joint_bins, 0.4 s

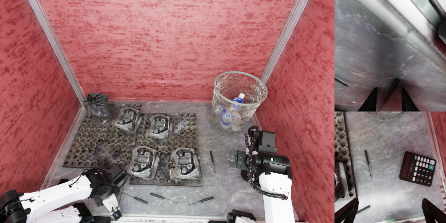R joints -10 54 59 -67 0 -1, 214 -344 204, 47 -9 -88, -18 -98 1, 90. L joints -42 62 25 -51 -10 100, 119 235 14, 14 11 -98, -61 79 0, 31. Camera -134 -41 882, 67 2 -74, 3 -100 0

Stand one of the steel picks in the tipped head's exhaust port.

128 128 128 128 128 128 255 128 126 127 128 128 128 0
